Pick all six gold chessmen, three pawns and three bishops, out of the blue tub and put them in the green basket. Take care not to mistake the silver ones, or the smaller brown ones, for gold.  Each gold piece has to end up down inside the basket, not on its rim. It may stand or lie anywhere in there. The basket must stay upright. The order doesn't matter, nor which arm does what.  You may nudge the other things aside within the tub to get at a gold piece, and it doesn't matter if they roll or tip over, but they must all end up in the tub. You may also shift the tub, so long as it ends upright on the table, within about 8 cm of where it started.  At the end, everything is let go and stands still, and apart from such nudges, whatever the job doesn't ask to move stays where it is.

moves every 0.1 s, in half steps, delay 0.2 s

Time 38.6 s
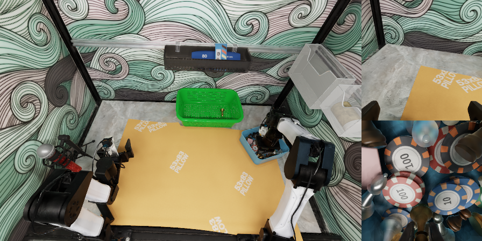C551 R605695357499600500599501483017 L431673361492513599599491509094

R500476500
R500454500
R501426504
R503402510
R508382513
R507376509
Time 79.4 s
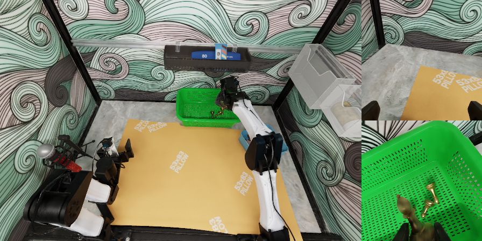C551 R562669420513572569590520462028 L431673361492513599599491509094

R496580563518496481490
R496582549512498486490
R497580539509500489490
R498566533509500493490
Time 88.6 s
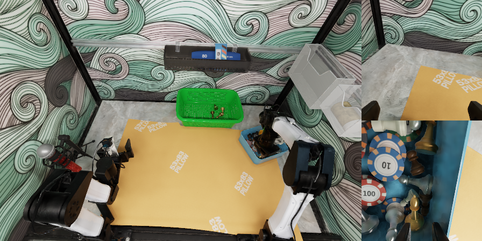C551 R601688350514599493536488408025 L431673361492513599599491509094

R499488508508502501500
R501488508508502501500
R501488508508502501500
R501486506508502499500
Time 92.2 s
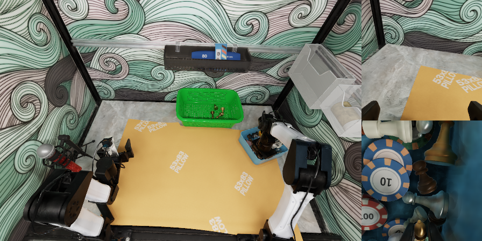C551 R602697352513599497534493406017 L431673361492513599599491509094

R503412510
R507394519
R507384523
R506410515
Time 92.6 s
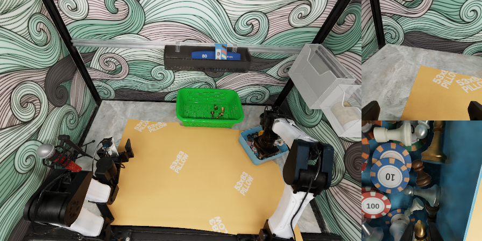C551 R602690352513599495534490407017 L431673361492513599599491509094

R502450502
R498486488
R499492494
R501490504
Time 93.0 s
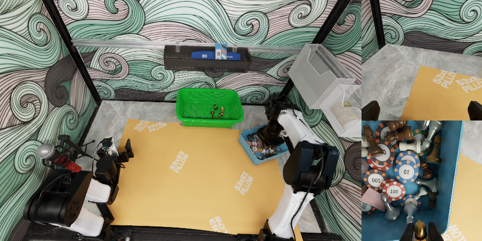C551 R603678354513599496534492406017 L431673361492513599599491509094

R501490508
R501490508
R501490508
R501490508
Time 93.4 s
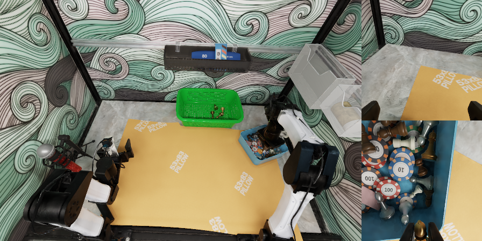C551 R603678353513599494534490407017 L431673361492513599599491509094

R501492508
R501492506
R501494504
R501496504
R501496504
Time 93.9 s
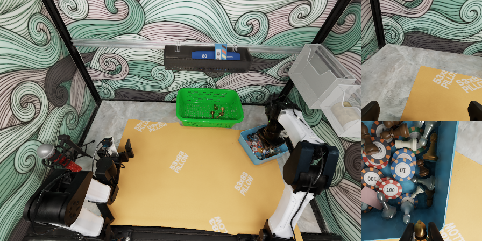C551 R603677354513599495534491407017 L431673361492513599599491509094

R501496504
R501496504
R500496502
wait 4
R483490522506490497490
R464482545511482494490
R453478559515476494490
R443482568517470492490
R445490568515468490490
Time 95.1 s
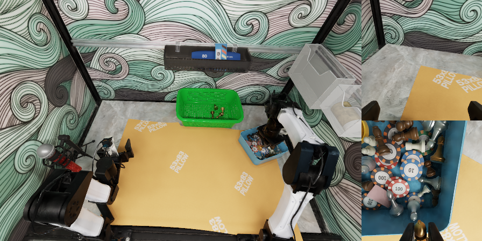C551 R601674358514599501537496407017 L431673361492513599599491509094

R452496567513470488490
R453500571512470486490
R451504573512470486490
R453506569512472486490
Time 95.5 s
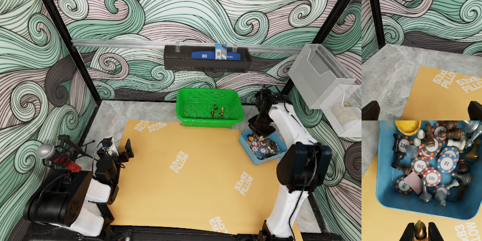C551 R592669367516598514551504414017 L431673361492513599599491509094

R451504571516470486490
R449504573518470485490
R455506571517472488490
R452504577518472487490
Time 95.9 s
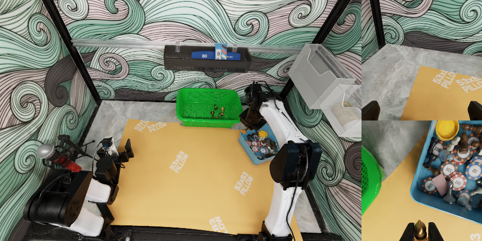C551 R584666376517595526563509423017 L431673361492513599599491509094

R450504581520472485490
R454506575520474485490
R448506578522472485490
R446504582524470485490
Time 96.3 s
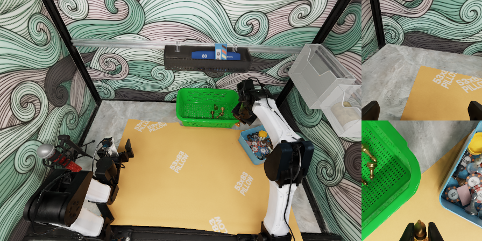C551 R576663386517591538573514433017 L431673361492513599599491509094

R450502579522474487490
R447500584524472487490
R443500584526472486490
R448502578524474487490
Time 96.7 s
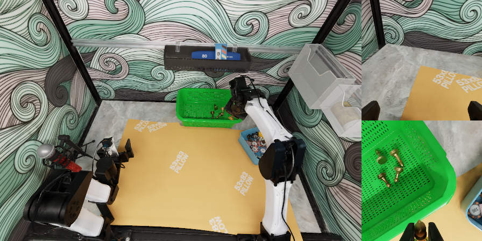C551 R569661395515585550582517445017 L431673361492513599599491509094

R442500582524472487490
R439498587526470486490
R444500582525474489490
R440506581525472489490
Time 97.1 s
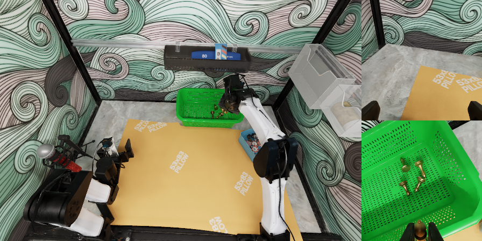C551 R562658404511578561589519459017 L431673361492513599599491509094

R434508583527470488490
R436510579525472489490
R443542570517474490490
R449570559509478493490
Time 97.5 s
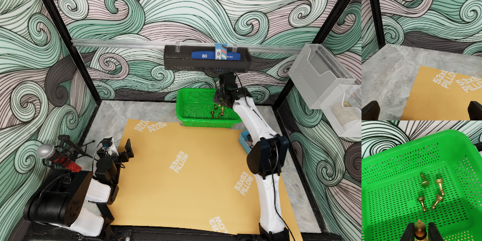C551 R555656414507570571594519472017 L431673361492513599599491509094

R457592552505482493490
R466604545499486496490
R471608536497490496490
R474604530496492499490
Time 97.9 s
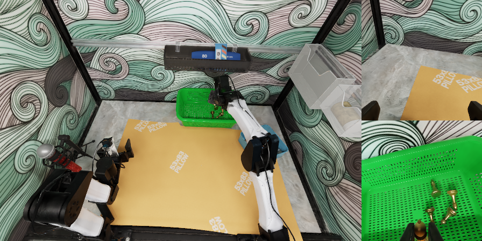C551 R551664421504568573597515481017 L431673361492513599599491509094

R477582523498494500490
R479576521
R480568519500494500490
R482572517
